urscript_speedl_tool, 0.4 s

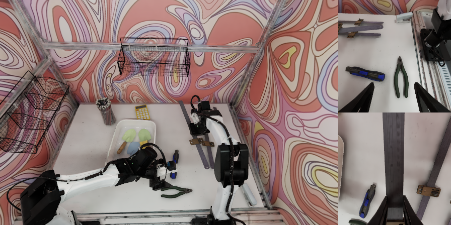R 163 791 516, -20 95 25, 96 14 25, 27. L 23 769 262, 77 64 3, 7 -3 -100, 76. Camera 910, 2 76 64, 100 -3 0

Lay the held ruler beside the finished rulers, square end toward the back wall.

speedl(in_tool([0.025, 0.025, 0.134, -0.03, 0.00, 0.19]), a=5) # right
rq_move(255) # right
speedl(in_tool([-0.052, 0.040, 0.104, -0.01, 0.00, 0.00]), a=5) # left
rq_move(44) # left
